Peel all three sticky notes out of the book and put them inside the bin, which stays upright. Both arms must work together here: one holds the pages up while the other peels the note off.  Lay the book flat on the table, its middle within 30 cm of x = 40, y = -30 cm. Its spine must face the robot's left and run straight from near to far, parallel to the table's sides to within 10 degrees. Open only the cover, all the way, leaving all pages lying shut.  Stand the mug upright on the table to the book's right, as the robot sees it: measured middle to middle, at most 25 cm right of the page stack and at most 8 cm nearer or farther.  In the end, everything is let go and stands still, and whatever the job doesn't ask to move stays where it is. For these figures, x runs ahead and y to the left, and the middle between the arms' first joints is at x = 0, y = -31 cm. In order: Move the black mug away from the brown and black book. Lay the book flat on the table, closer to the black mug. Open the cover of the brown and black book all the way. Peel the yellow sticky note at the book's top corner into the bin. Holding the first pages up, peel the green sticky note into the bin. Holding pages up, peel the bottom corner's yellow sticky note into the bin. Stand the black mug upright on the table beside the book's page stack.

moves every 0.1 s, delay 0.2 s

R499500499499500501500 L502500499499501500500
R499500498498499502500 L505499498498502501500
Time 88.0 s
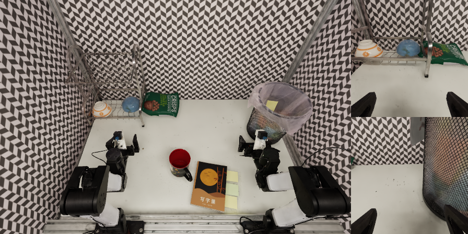C551 R590691375499518598600501501092 L437690375496514599600501504091

R497500494494498504495 L511497495496504501500
R495499491492496507495 L517494493494506502500
R493500489489495509494 L523495491491508503493
R493506489486495511500 L525500490488508504493
R494509488483495512494 L525503491486509505493
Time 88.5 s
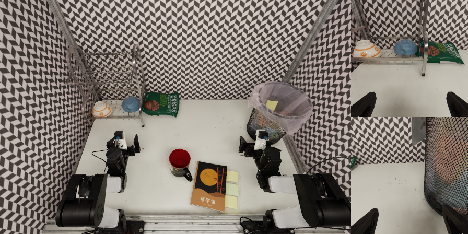C551 R589690373496522598600504503086 L440688373499516599600501501090

R493508488483494512495 L525503491486508505500
R492506487482494513493 L525503490485508505494
R491506486481493513495 L526503489485509506500
R490506484480493514493 L525501488484509506494
R489506483480492515495 L525501486484509507500
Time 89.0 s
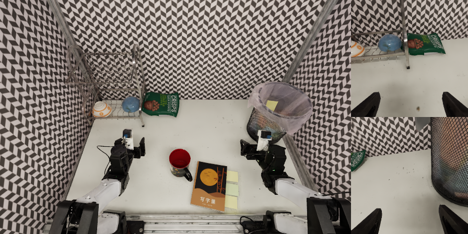C551 R587691368486536592598518508077 L451685369510529595599504488079

R488506480479492516492 L527499485483509507493
R487504478478491517494 L529499483483510507495
R485502476477491518491 L530498482482510508493
R484500475476490519493 L531498480482511508495
R483501473475489520490 L533497478481511508491
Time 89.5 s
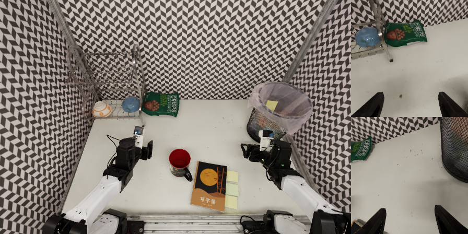C551 R584692362472553580593536509065 L464683364522546586596506473069

R482501471474489521493 L534497477480512508493
R481503469473488522490 L536499475477512509490
R480502467473488522493 L537499474476513509494
R480500467474487522490 L540499471474514510489
R479499466474487523493 L541500469473515510492
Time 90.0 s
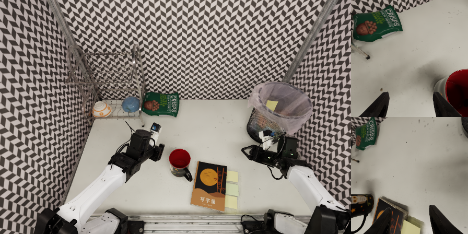C551 R580693354451565559581558504049 L480679357532565569588506453055

R478500466472486524488 L530509473478511508494
R477501465471486526491 L517518477484507505500
R477508470477489522493 L503521483490502503500
R478514474484493517500 L501517489494501502500
R481516482492496511500 L501513493495500501500
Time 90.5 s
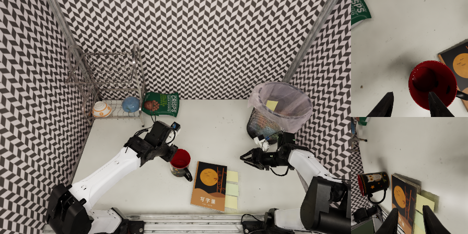C551 R575697345429565528565576490032 L494679350534581547579502439044

R483520489496497508500 L501509495496500500500
R487516496499498506500 L502506496
R490510501500499505500 L502505496
R494503502500500504500 L501505497
R494499501499500504500 L501505496
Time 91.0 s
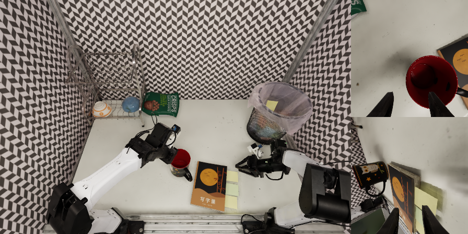C551 R570705340423560518559580485030 L494681349534583545579501439044

R494498498498500505500 L501505497
R494498496497500505500 L501504497
R494498495497499505500 L500502498
R494498495497499505500
R495498495497499504500
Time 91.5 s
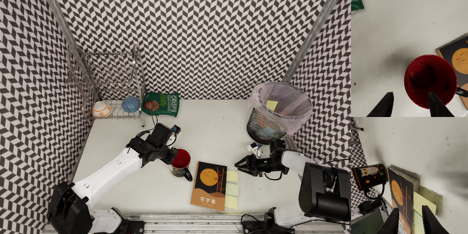C551 R570706341423560520558580487030 L494682348534584543579500439044

R496498495498499503500
R497498496
R499499497
hold
hold
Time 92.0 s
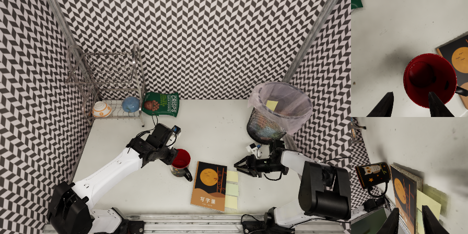C551 R568705340420557519555582485030 L494683348534584543579499439044

hold
hold
hold
R494510508 L500510507
R488519515 L501519514
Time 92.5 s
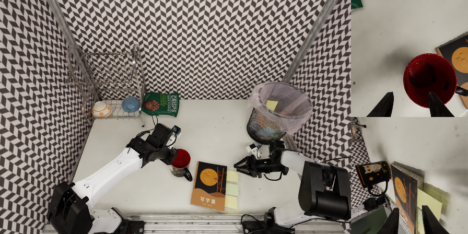C551 R568705340420557518555582485030 L494683348534584543579499439044

R484524516 L502527518
R486522516501502499500 L504527522
R489514516503504498500 L507522521504501498500
R490509516504504498500 L509518520505502498500
R492507514503503497500 L508514516506502498492
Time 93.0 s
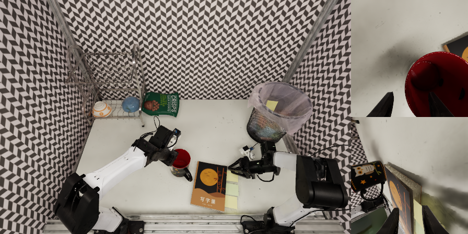C551 R563712341419556514554582484030 L494693350531586539579499439044

R495506512502503496500 L506511512505501498492
R498505510502503495500 L504504510505501498486
R499505508501503495500 L502502508504501499489
R500503507501502495500 L500498506503500500468
R499502507501502495500 L499495505502500501473
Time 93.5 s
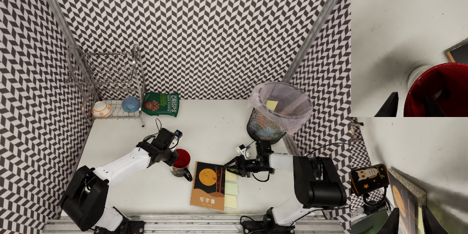C551 R558712343418554516552584484030 L496698353534584542579498438027

R499500507502502495500 L498496503501501501490
R499499507502502495500 L497496504501500501491
R499497507502502495500 L497496504501500501491
R499495508502502496500 L497496504501500502491
R498493508502502496500 L497496504
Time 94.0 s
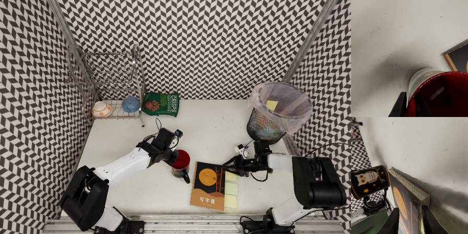C551 R557712343418555515553583484030 L497698353535584542578498438010

R498491509503502497500 L497496504
R496487510503502497500 L497496504
R495484511503502497500 L498496504
R492478512503502497492 L500496505
R490473515504503497492 L501496505
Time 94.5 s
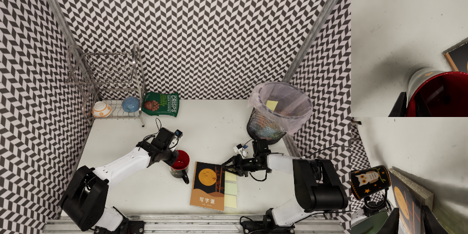C551 R555711343419556515554582483030 L496698353534585541578499438010

R490471515504503498492 L502496504
R491471515503503498500 L502496504
R491479514503503498500 L502496504
R491485514503503498500 L502496504
R495491512503504498494 L502497504
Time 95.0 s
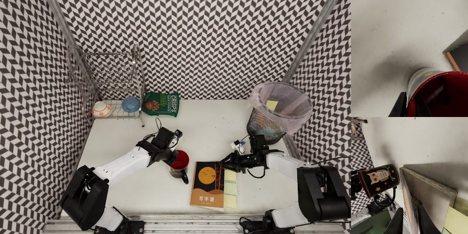C551 R550703344419557514555582484019 L496698353533585540578499437010

R500493514504504498494 L502497504
R502492515506504498494 L502497503
R502491515506503498500 L502497503
R502491514506503498488 L502497503
R502491514507503498489 L502497503
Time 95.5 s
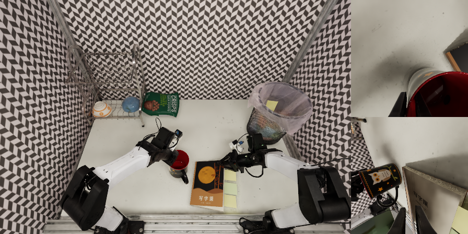C551 R549703344419557513555581481011 L496698353533585541578500437010

R502492514506503497500 L502497503
R504498511503503496500 L502498501
R503498509502503497500 L502498500
R502499507502502498500 L502499500
R501500503
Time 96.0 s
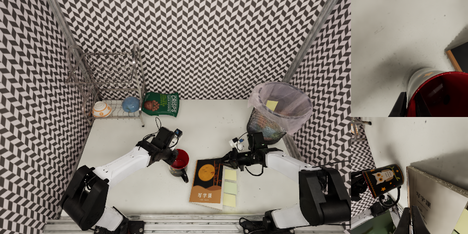C551 R549701346419557516555582484002 L496697354533584542579501438010

L502499499
hold
hold
hold
hold
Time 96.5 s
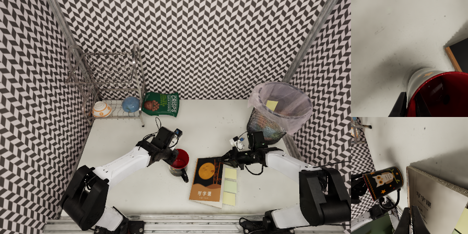C551 R549701347420558518556582484002 L496697355533584543579501438010

L501494499
L501488499
L500472499
L499459498
L486457497499496499491
L473461495499492500491
L451477492498486500491
L438489492496481501491
